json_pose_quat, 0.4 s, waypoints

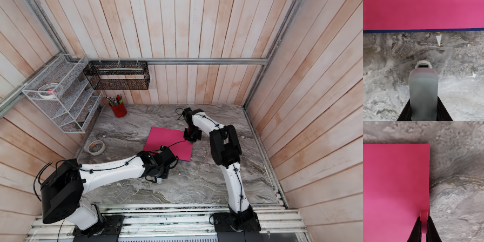R 414 -134 29, -2 0 -100, -21 -98 0, 8. L 222 42 60, 30 -5 -95, -20 -98 -2, 28. Camera -51 -59 800, 64 -1 -77, -2 -100 0
{"right": {"position": [0.414, -0.134, 0.029], "rotation": [0.001, 0.995, -0.103, -0.008], "gripper": 0.008}, "left": {"position": [0.222, 0.042, 0.060], "rotation": [0.008, 0.983, -0.100, 0.151], "gripper": 0.028}}

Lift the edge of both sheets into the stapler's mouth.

{"right": {"position": [0.414, -0.135, 0.028], "rotation": [0.000, 0.995, -0.099, -0.006], "gripper": 0.000}, "left": {"position": [0.228, 0.038, 0.069], "rotation": [0.009, 0.981, -0.097, 0.166], "gripper": 0.000}}
